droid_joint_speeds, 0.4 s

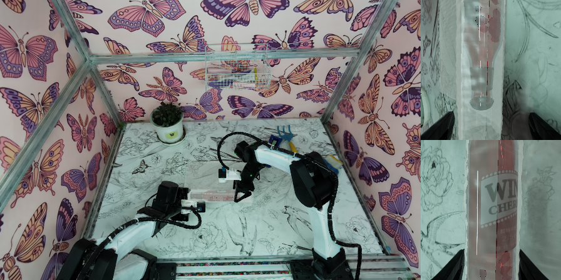R joints 31 125 91 -65 -33 -55, 277 -32 39, -39 42 -82, 90 -2 -44, 55. L joints -22 66 20 -2 9 73, 255 169 47, 55 -39 -74, -80 1 -60, 83. Camera -121 65 889, 64 0 -77, -2 -100 -2

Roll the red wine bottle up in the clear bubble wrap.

[0.00, 0.00, 0.00, 0.00, 0.00, 0.00, 0.43, 0.00, 0.02, 0.00, 0.02, 0.00, -0.01, 0.08]
